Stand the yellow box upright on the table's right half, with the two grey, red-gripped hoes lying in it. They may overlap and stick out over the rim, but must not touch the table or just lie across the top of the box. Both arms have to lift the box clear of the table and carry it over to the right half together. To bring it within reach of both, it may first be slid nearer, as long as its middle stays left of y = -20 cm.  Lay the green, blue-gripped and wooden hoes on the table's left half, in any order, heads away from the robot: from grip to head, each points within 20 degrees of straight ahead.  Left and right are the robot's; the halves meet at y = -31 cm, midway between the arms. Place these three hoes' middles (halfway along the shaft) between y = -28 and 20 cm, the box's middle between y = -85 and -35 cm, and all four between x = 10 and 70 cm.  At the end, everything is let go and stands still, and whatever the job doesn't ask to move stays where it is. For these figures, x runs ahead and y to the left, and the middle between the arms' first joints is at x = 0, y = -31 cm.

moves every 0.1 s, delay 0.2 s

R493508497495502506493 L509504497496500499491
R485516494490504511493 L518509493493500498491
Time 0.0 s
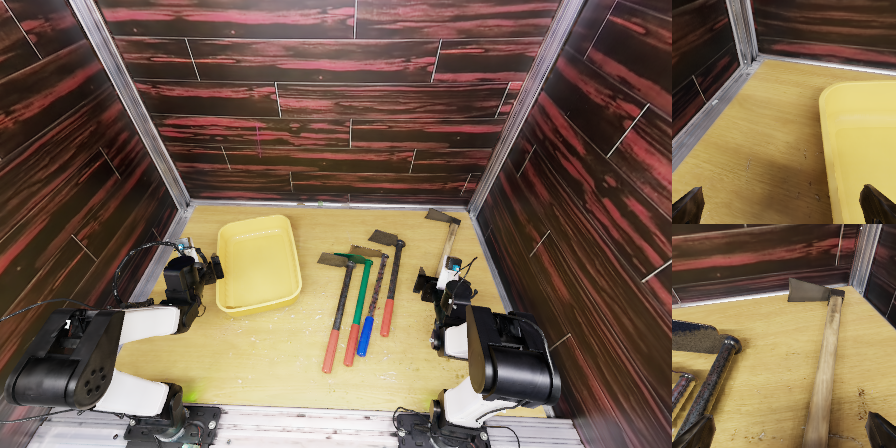C547 R576682372513528595599507485089 L401677379473535590596503527090

R467526491483505519474 L538510490488501498475
R454530489478506525478 L552505488487502498479
R449529490477506527474 L565501489485504498474
R449527491478505526485 L569503489484504498484
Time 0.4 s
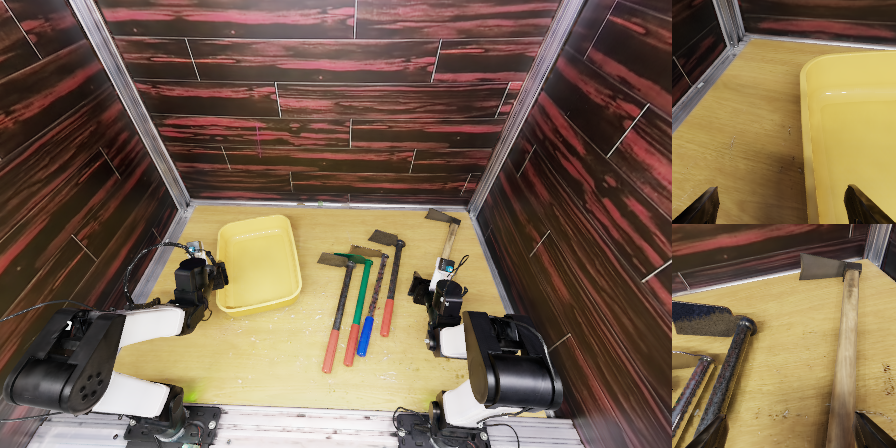C547 R568687371508539592597516485067 L410681376478544587597505522067

R465521492483505519491 L571506487482504498492
R477514495488505513500 L572511485480505498500
R492509499493505506500 L573514483479505499500
R498504501496503502500 L573512482479506499500
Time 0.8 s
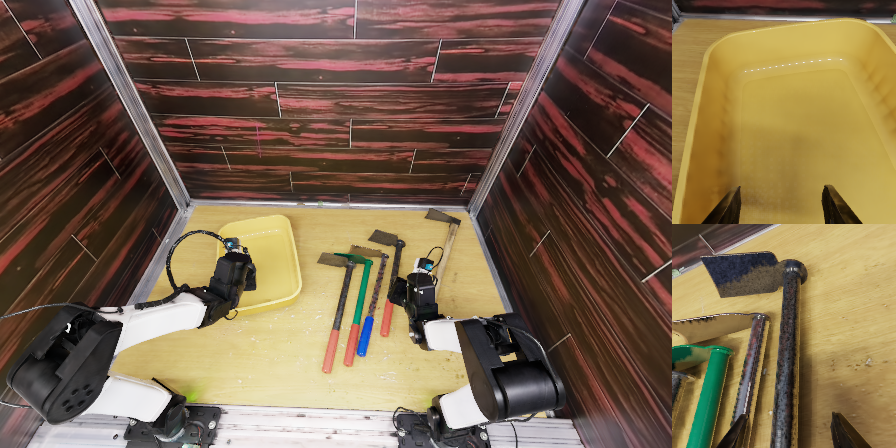C547 R551692369495554584591536482047 L437680374491556582600504508046

R501501502498503500500 L572510482480506500500
R502500503 L572509482480506500500
R502498503 L574511482480507499500
R501498503 L575512481479508499500
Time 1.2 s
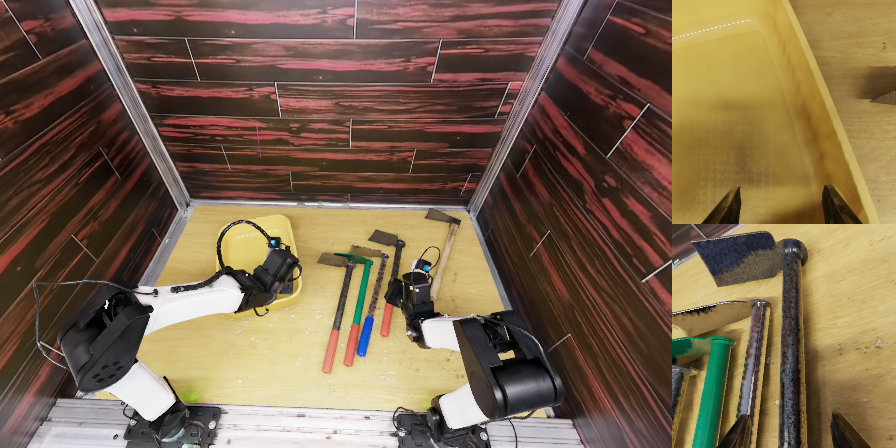C547 R549694369494558582590539479047 L464681370501570571600503495046

R501498503 L575515482479509499500
R501498503 L575517483480509499500
L565526487484508499500
L555535489488507499500
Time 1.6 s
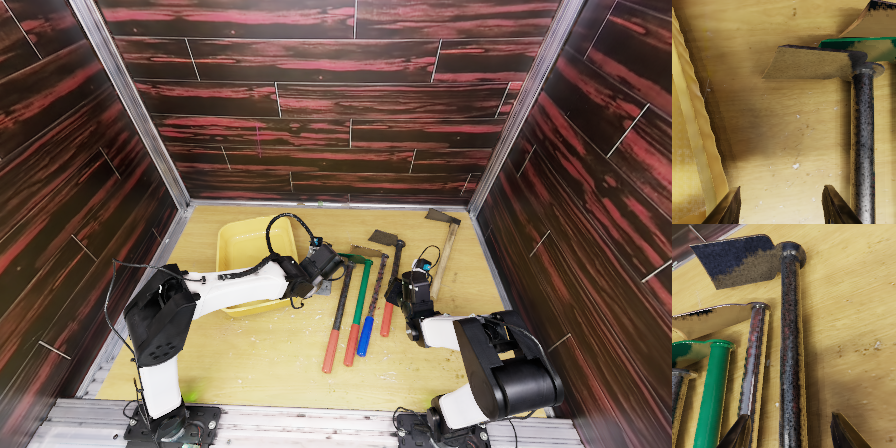C547 R550694369495558582589539478047 L492683367511581558599498484046

R501502499 L530533491492504500500
L514525495495502501500
L505510498
L504501501
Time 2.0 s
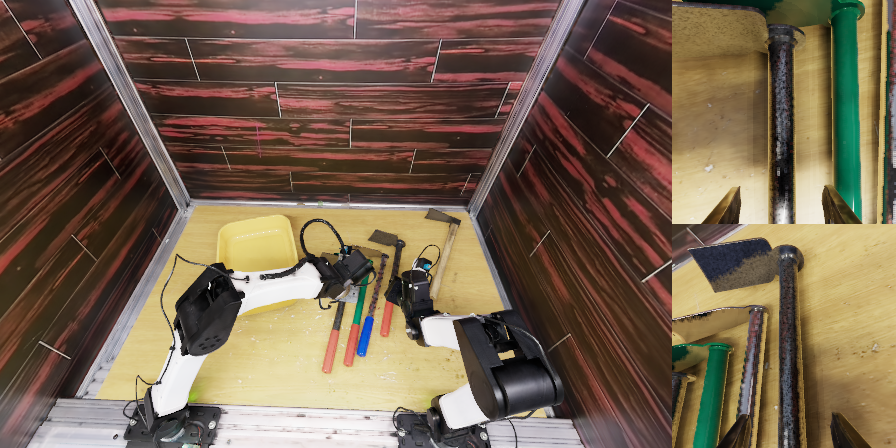C547 R550694370497558582589538477047 L508692364515586548597496477046

L503501501
L503501501
L503501501
L503501501
L503501501
L503501501
L502500501
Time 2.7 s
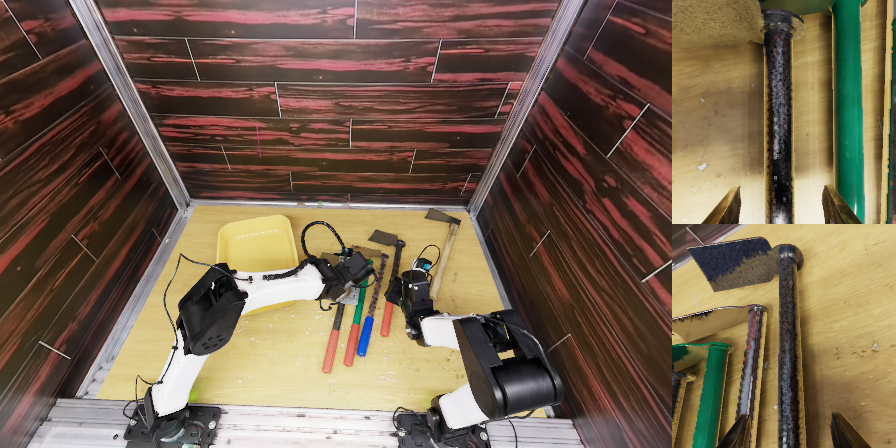C547 R550694370497558581589538477047 L508694364515587547597496476046

hold
hold
hold
hold
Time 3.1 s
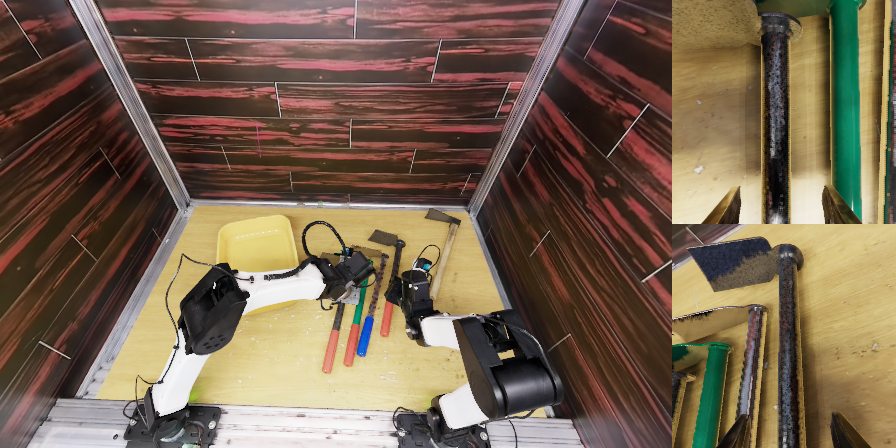C547 R550694370497558581589538477047 L509694364516587547597495477046

hold
R496511501497499500500 L499510501499500502500
R493521501494499499500 L497519502498500503500
R490527502493498498500 L497526502497500504500
R488523505494497498500 L496528501497500505500
R490511509498498499500 L498521501498501504500
R492504511500499500500 L500514502
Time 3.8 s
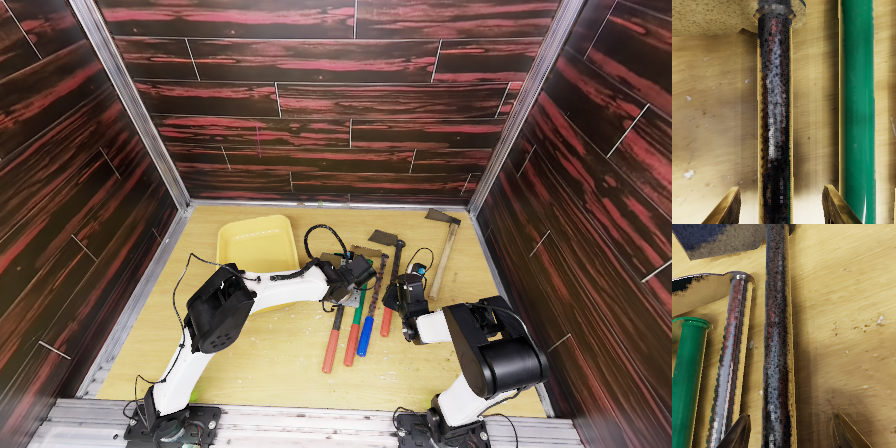C547 R549701368496564576590535475047 L509698364514588546597497477046

R495502505 L500505503
R497502502 L501500504
R498502500 L500499503
R498502500 L500499503
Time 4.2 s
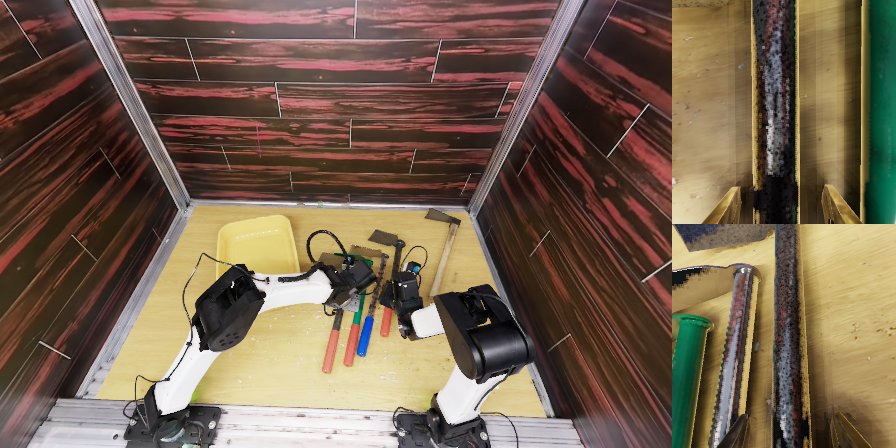C547 R546704371495565576591534476047 L509704363511589543597500477046

R498502500 L499500502
R499502500 L499500502
R499502499
R500502499
R500502499499500500460 L499500501500500501460
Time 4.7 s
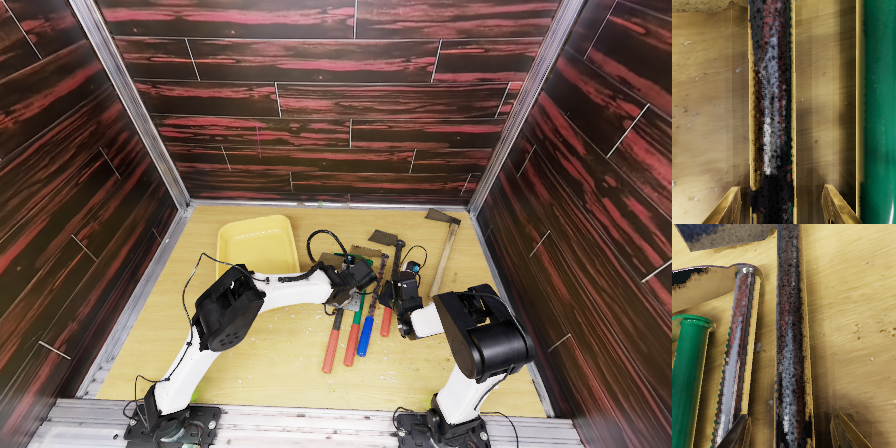C547 R546704371495565576591534476047 L509704364511589544597499477046

R500502499499500500460 L499500501500500501460
R500500499499499500473 L499500501500500500473
R500499499500499500479 L498500500500500500478
R501498498499499500479 L498498499500500501478
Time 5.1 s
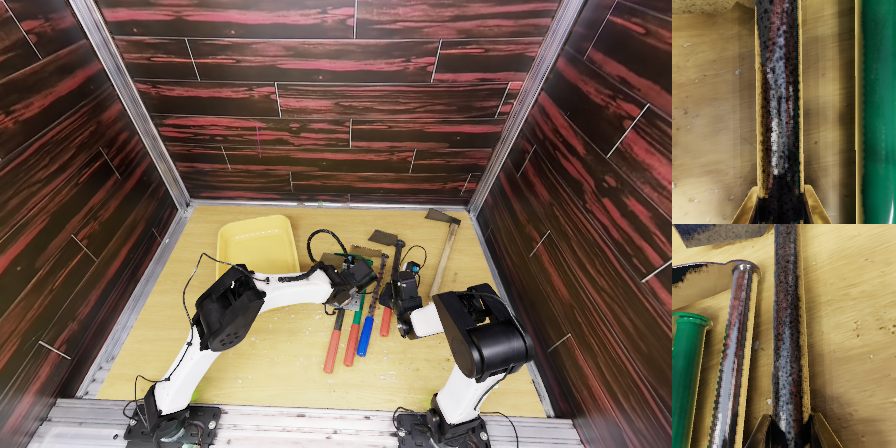C547 R546705371495566575591534476022 L509704364511589544597500476022

R501496498499500500479 L497496499499500501478
R502489496 L495489497
R502482495 L494481495
R502469495 L494467493499499502490
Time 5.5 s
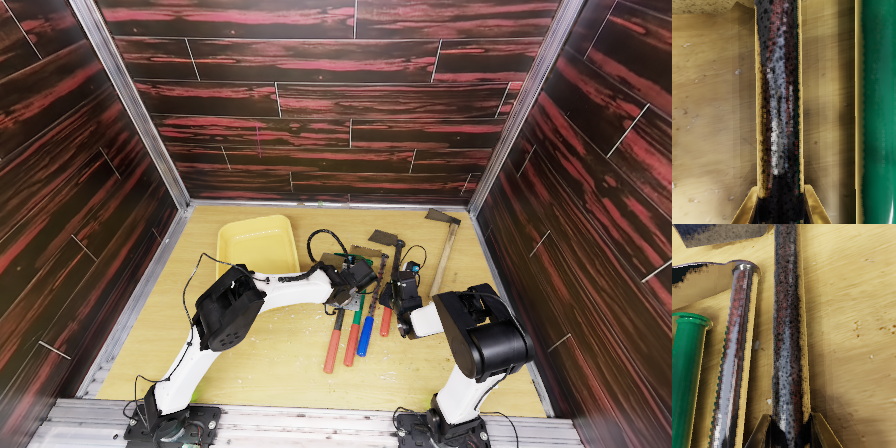C547 R546705371495566575591534476022 L509704364511589544597500476022

R502458498500500500490 L494454491
R500456506504500501490 L498450494501499499490
R498455514508500502490 L503447500504499495490
R497461519512500503490 L506451502505499493490
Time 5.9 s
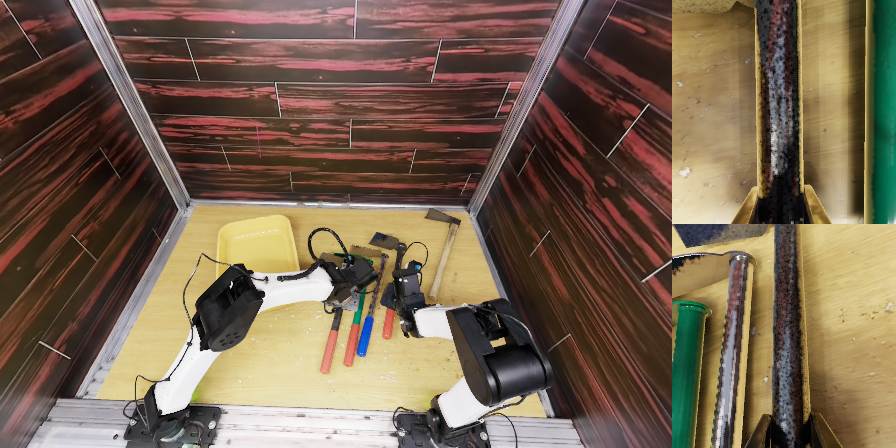C547 R547701366496572569592530473022 L507703362507591540597504475022

R497463521513500503490 L508453504506499493490
R497464522515501503490 L508456504507498492490
R496464522515501503490 L507458505507498493490
R497464522515501503490 L507460504507498493490
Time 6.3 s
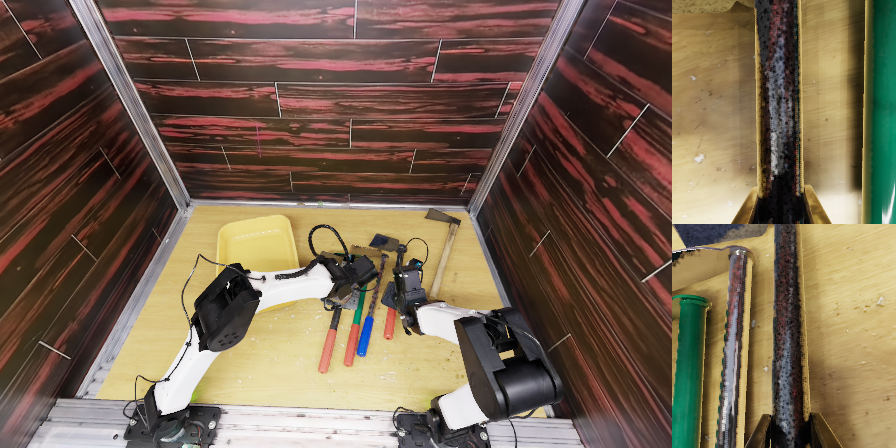C547 R547699365496575566592528472022 L507700362505592539597505475022

R497464522515501503490 L507460504507498493490
R497466522515501503490 L507461505507499493490
R497471521513501503490 L506468505506499494490
R498479517510501502490 L503480505505499496490
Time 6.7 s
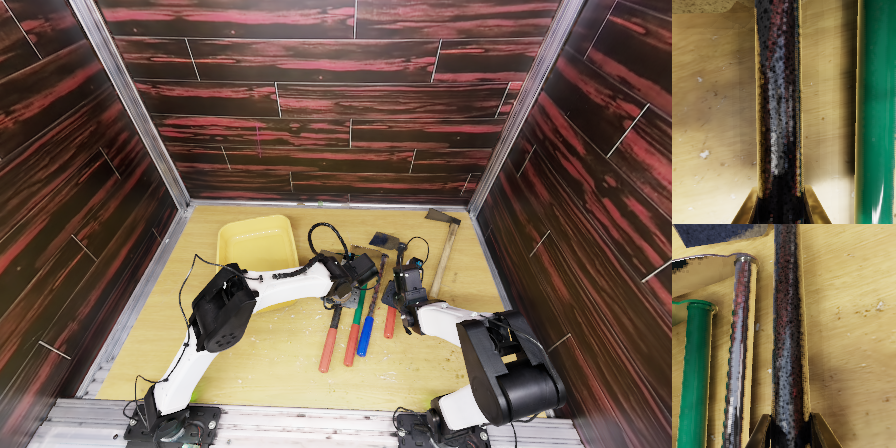C547 R547697366496574568592530473022 L507697361507592540597503476022

R499487512507501501490 L500494503
R500492507505500501490 L498505502
R501495504503500500490 L499507501
R501498502 L499507501
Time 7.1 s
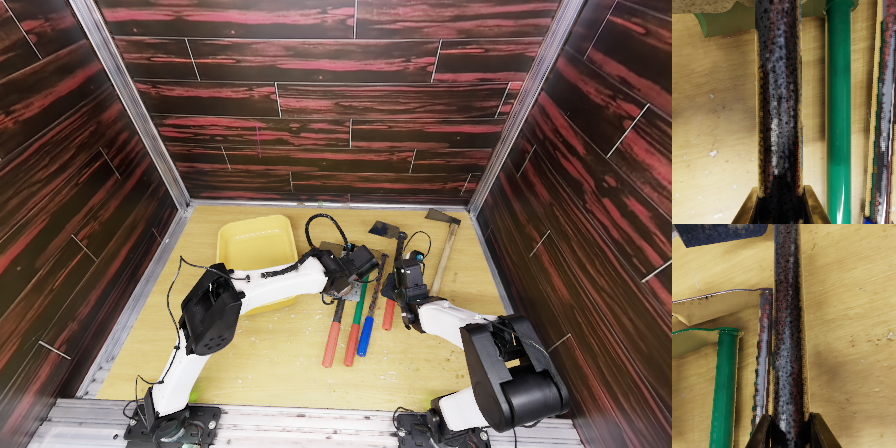C547 R546691369495568573591533476022 L509688362512589544597498476022

L499507500
L500507500
R501501499 L499508499
R501502499 L499508499
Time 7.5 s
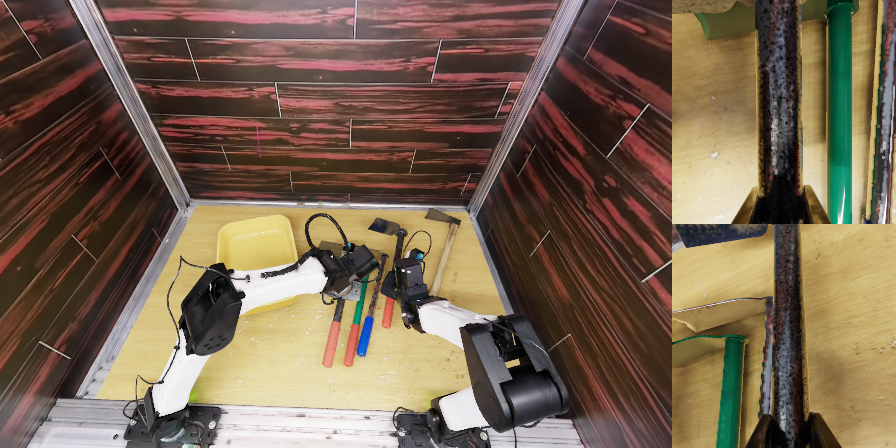C547 R545690371494566575591535477022 L509688363512589545597498477022

R501502499 L498508499
R501502499 L499506499
R501502498 L499505499
R500502498 L499505499
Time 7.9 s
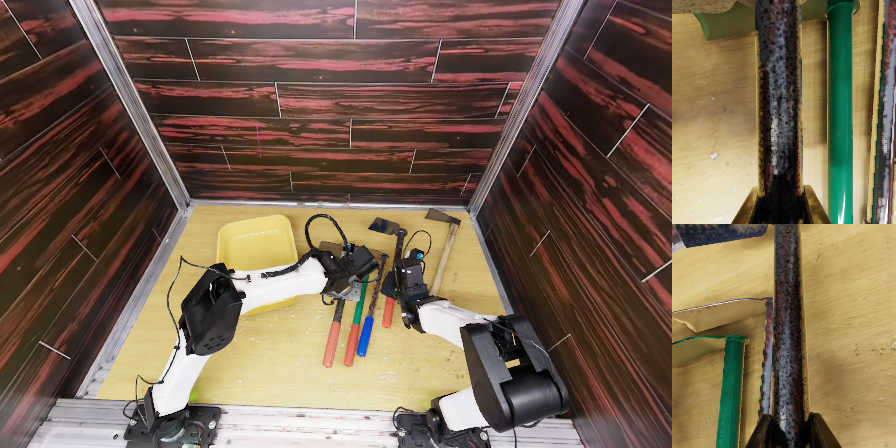C547 R546690371494566575591534477022 L509689363512589545597499477022

R500502498 L499505499
R500502499 L499505499
R500502498 L500504499
R500501499 L500503500
R500501499
R500501499
R500502499
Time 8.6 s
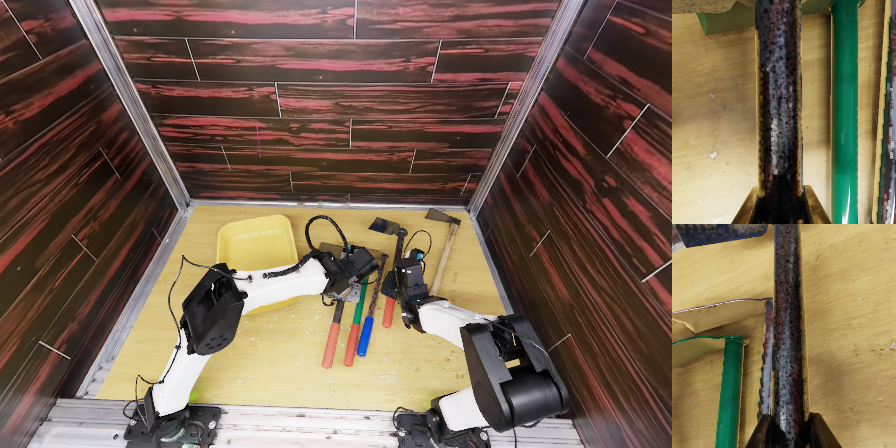C547 R546690371495566575591534477022 L508690363511589544597499477022

hold
R500502499 L496489498499500501490
L492480496498500502490
L482459499496500502490
L475437503496499500490
L459432509495498498490
L442433514493496496490
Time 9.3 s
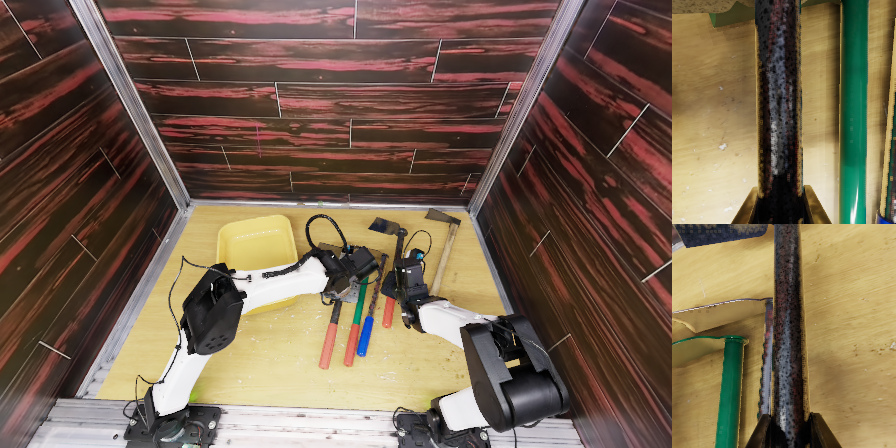C547 R546690371495566575591534477022 L506688362508590542597503477022

L425450517492495496490
L421466518491495496490
L421486514489496497490
L423499511487497498490
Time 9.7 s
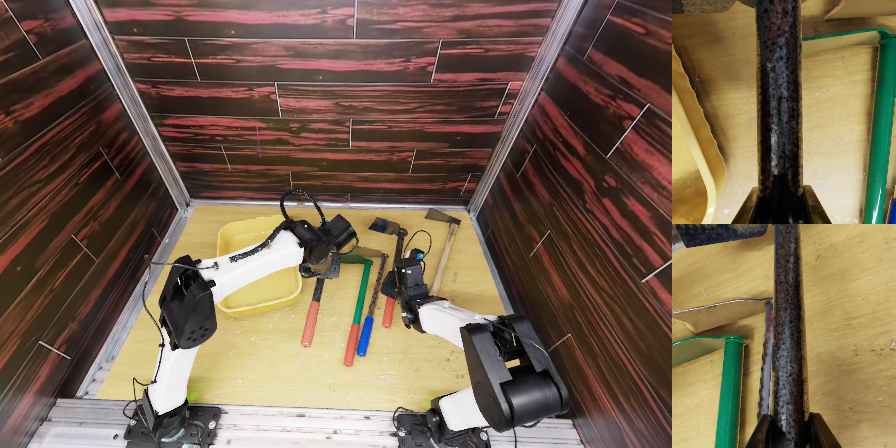C547 R546690371495566575591534477022 L490673370506592539599500484022

L427507512488497497490
L430508514490497496490
L435514515493497495490
L440519516496497494490
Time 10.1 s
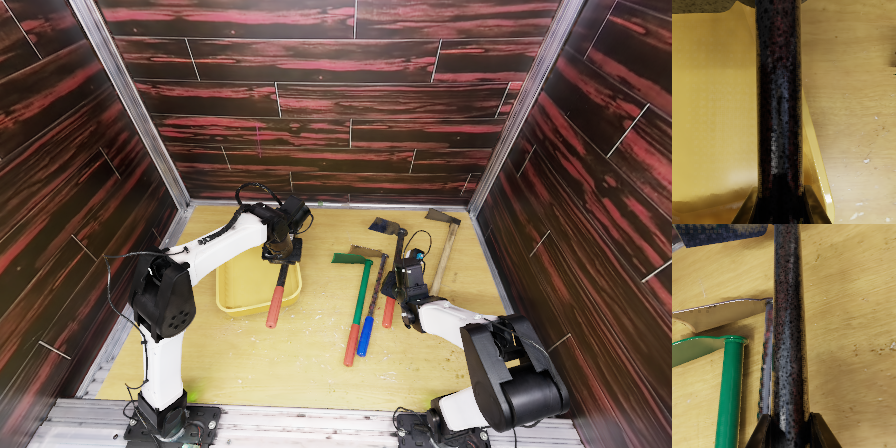C547 R546690371495566575591534477022 L463677379500596528600501495022

L458527512498498494490
L475531508499499494490
R501501497 L492526505500500494490
R501502495498500500490 L503523503500502494490
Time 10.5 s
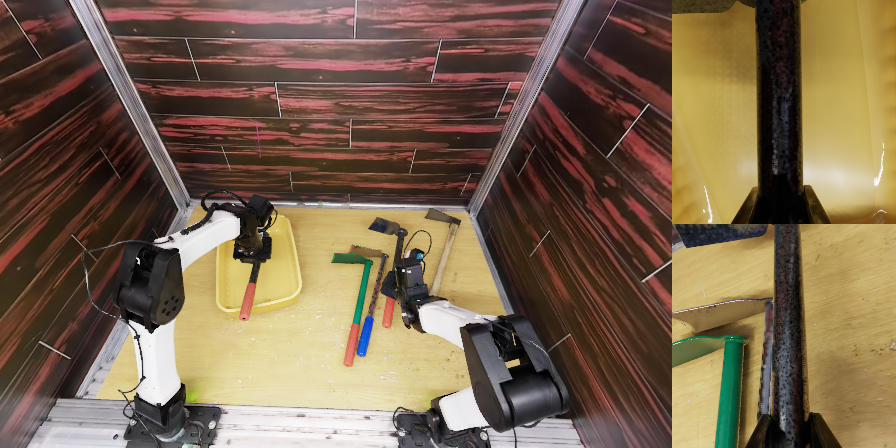C547 R546690371495566575591534477022 L443686384498598522600501504022

R501493494497500499490 L505518501499502495490
R500483494497501499490 L505515498498502496490
R494460496497501500490 L505509494496501495521
R488440500498501500490 L504505490495501495521
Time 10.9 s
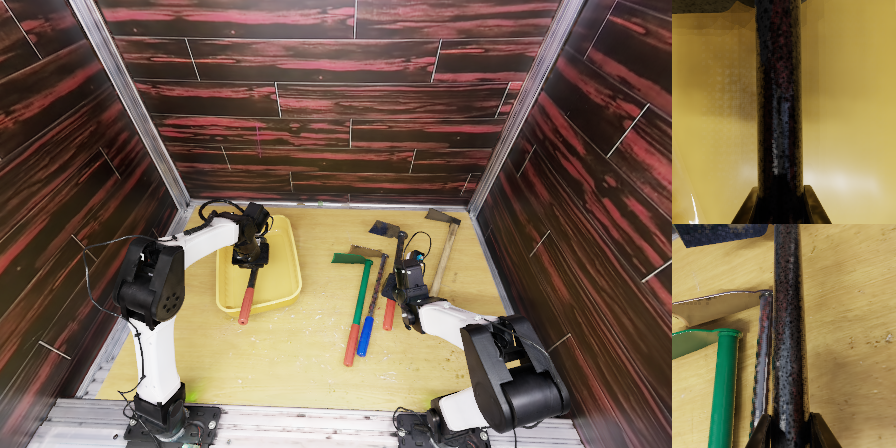C547 R546691369495568573591532476022 L440694385498598522600501505022

R470439507498499500490 L504501491496501495519
R456450508497497500490 L504499490495501495500
R440476504493495499490 L504493491497501495500
R430497501489493498490 L504486493499501494500
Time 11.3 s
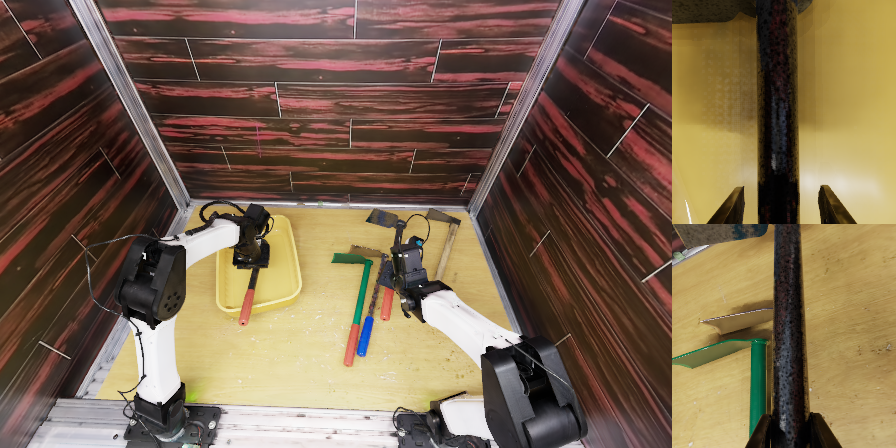C547 R541675370494568573592533477022 L440695386499597523600500505042

R424510498487492497490 L503475499504502494500
R422509499488492497490 L503465504508503493500
R423503501490492498490 L500458508514506492500
R423499504492492498490 L496458510516509490500
